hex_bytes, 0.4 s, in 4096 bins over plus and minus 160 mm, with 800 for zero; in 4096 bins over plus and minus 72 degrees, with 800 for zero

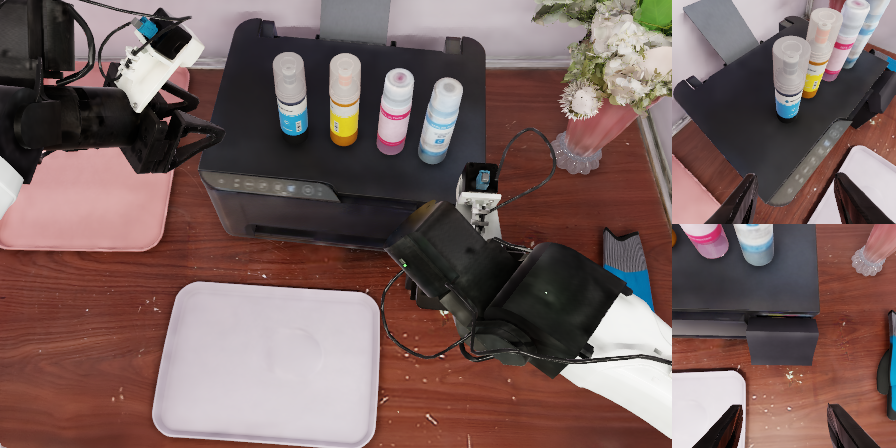R 142 603 267, 8 77 63, 99 -2 -11, 59. L -152 523 402, 67 59 45, 58 -3 -81, 54. Camera 830, 0 89 46, 100 0 0

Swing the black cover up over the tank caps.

done
